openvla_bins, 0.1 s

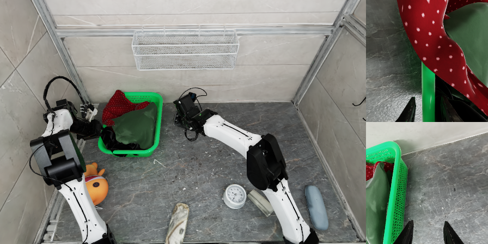R -7 -12 954, -24 -6 97, 94 22 25, 40. L -366 54 957, 40 28 87, 91 -26 -33, 31. Camera 860, -1 -65 -76

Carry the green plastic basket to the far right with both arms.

128 128 128 128 128 128 106 128 129 129 128 128 128 81
